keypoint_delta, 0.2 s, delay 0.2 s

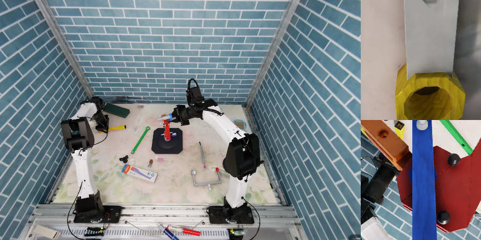R -45 618 534, -78 60 17, 24 54 -81, 14. L -475 843 640, -4 100 8, -19 -9 98, 38. Camera 861, 1 76 65, 100 -1 0

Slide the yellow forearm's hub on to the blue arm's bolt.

R500500500503507489497493511 L501501502499500507500502498
